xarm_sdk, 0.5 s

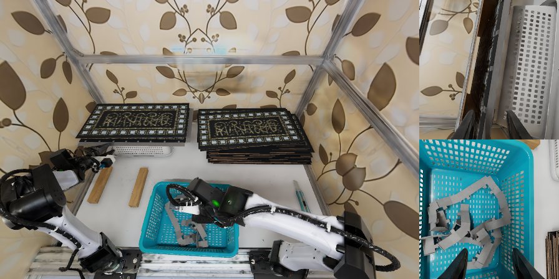R 155 -5 164, 29 44 -85, 95 -4 30, 49. L 425 418 149, 84 -50 -19, -30 -15 -94, 33. Camera -56 -58 798, 64 1 -77, 1 -100 -1
right.set_servo_cartesian([154.7, -4.8, 164.0, 160.3, -25.7, 96.4])
right.set_gripper_position(452)
left.set_servo_cartesian([425.5, 418.0, 148.6, -101.5, -16.1, -117.5])
left.set_gripper_position(303)

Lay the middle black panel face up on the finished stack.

right.set_servo_cartesian([236.4, -60.9, 221.4, 143.9, -20.4, 103.1])
right.set_gripper_position(544)
left.set_servo_cartesian([426.8, 427.5, 189.5, -96.0, -6.6, -119.0])
left.set_gripper_position(309)
